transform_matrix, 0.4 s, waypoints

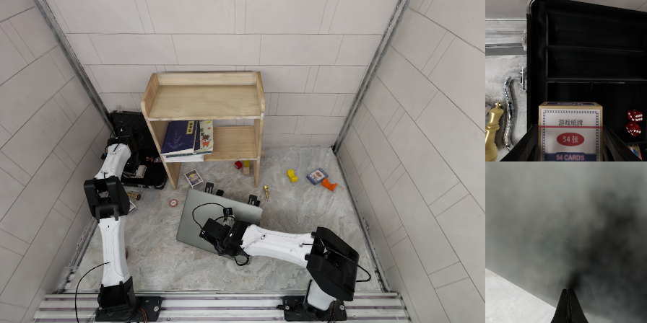R 195 -29 90, 39 6 -92, 17 -99 0, 0. L 540 449 77, 19 38 -91, 98 -10 17, 57. Camera -120 -64 909, 65 -1 -76, 0 -100 0
right matrix: 0.905 0.167 0.390 0.195 0.154 -0.986 0.065 -0.029 0.396 0.001 -0.918 0.090; gripper: 0.000
left matrix: 0.023 0.981 0.193 0.540 0.922 -0.096 0.376 0.449 0.387 0.169 -0.906 0.077; gripper: 0.057

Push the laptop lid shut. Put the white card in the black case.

right matrix: 0.902 0.179 0.393 0.200 0.169 -0.984 0.060 -0.029 0.398 0.012 -0.917 0.075
left matrix: 0.022 0.981 0.193 0.541 0.921 -0.095 0.379 0.449 0.390 0.170 -0.905 0.077; gripper: 0.051
